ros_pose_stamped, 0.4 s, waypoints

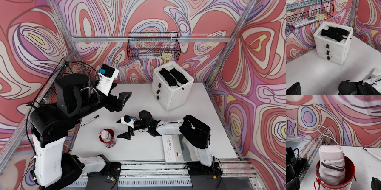R 189 214 172, -16 98 -10, 99 16 -1, 88. L 191 151 526, 73 -58 -35, -62 -78 0, 75. Camera -131 68 882, 64 0 -77, -1 -100 0
right_pose: {position: {x: 0.1890, y: 0.2137, z: 0.1724}, orientation: {x: -0.485, y: -0.562, z: -0.431, w: 0.512}}
right_gripper: {position: 0.0880}
left_pose: {position: {x: 0.1906, y: 0.1507, z: 0.5263}, orientation: {x: 0.774, y: -0.272, z: 0.540, w: 0.188}}
left_gripper: {position: 0.0747}

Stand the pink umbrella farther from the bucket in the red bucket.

right_pose: {position: {x: 0.1892, y: 0.2129, z: 0.1696}, orientation: {x: -0.480, y: -0.568, z: -0.430, w: 0.511}}
right_gripper: {position: 0.0891}
left_pose: {position: {x: 0.1906, y: 0.1508, z: 0.5265}, orientation: {x: 0.774, y: -0.272, z: 0.541, w: 0.188}}
left_gripper: {position: 0.0755}
